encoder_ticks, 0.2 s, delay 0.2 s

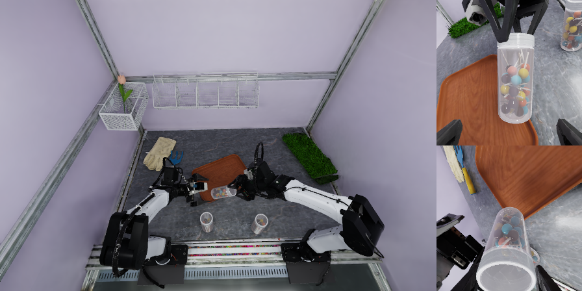R joints 42 81 51 -17 -25 76, 233 1 136, 18 73 -66, -34 -58 -74, 56. L joints -8 74 32 -12 59 70, 241 122 119, 17 -89 -42, -95 -4 -30, 94. Camera -130 74 894, 64 -1 -77, -2 -100 0
2525,2973,2625,1860,1761,2914,56,1960,2893,2415,1912,2722,2845,94

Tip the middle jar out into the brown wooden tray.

2525,2973,2625,1860,1761,2914,43,1904,2923,2383,2136,2672,2712,94
